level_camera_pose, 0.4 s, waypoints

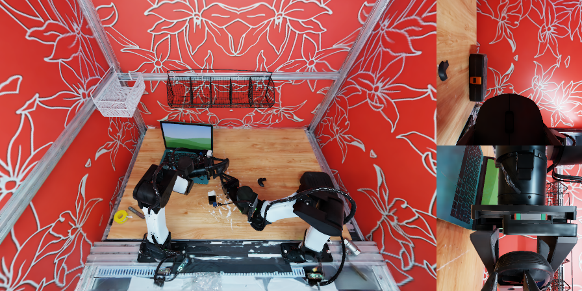R 16 714 418, -54 8 84, -7 -100 5, 22. L 24 705 472, 98 -4 20, -5 -100 7, 58. Camera 870, 0 76 65, 100 0 0
R504679355446508584493400505022 L506676368598496520495400507058

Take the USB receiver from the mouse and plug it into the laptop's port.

R504678355446508584493400505006 L507676367598496518495400507017
